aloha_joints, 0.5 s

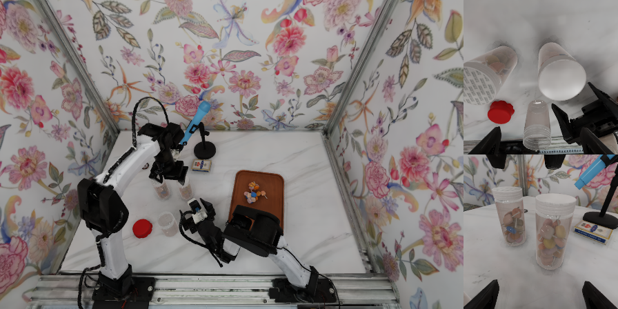R joints 65 128 45 74 30 4, 281 103 58, 82 56 -12, 57 -82 2, 87. L joints -22 113 109 -89 2 -16, 332 166 168, -4 -1 -100, -10 -99 1, 81. Camera -130 -66 898, 63 1 -78, 1 -100 -1
[-0.380, 1.968, 1.905, -1.552, 0.040, -0.273, 0.87, 1.130, 2.233, 0.785, 1.298, 0.524, 0.067, 0.93]

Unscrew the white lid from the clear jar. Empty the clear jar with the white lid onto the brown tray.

[-0.405, 2.053, 1.995, -1.538, 0.021, -0.234, 0.88, 1.102, 2.272, 0.864, 1.236, 0.562, 0.087, 0.92]
